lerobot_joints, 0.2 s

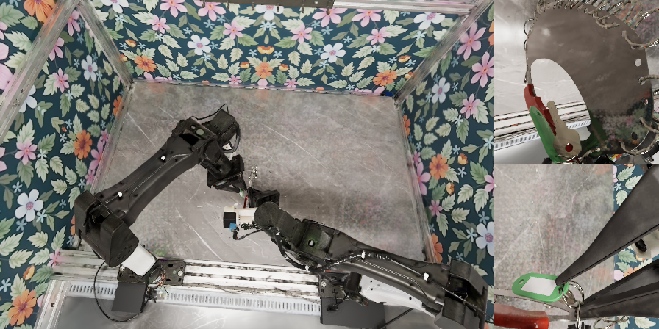R joints 68 74 48 -8 28 -54, 217 16 202, 70 50 -51, 57 4 82, 1. L joints -32 98 88 -73 33 -48, 231 49 198, -23 -50 -84, 27 -86 44, 19. Camera -2 16 884, 41 2 -91, 7 -100 0
{"right_j1.pos": 67.7, "right_j2.pos": 74.3, "right_j3.pos": 47.8, "right_j4.pos": -7.6, "right_j5.pos": 27.8, "right_j6.pos": -54.2, "right_grip.pos": 1, "left_j1.pos": -32.2, "left_j2.pos": 98.0, "left_j3.pos": 88.1, "left_j4.pos": -73.1, "left_j5.pos": 33.3, "left_j6.pos": -48.2, "left_grip.pos": 20}

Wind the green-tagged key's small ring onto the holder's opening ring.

{"right_j1.pos": 67.7, "right_j2.pos": 74.3, "right_j3.pos": 47.9, "right_j4.pos": -7.8, "right_j5.pos": 27.7, "right_j6.pos": -54.2, "right_grip.pos": 0, "left_j1.pos": -32.0, "left_j2.pos": 97.4, "left_j3.pos": 87.9, "left_j4.pos": -73.0, "left_j5.pos": 33.8, "left_j6.pos": -48.3, "left_grip.pos": 17}
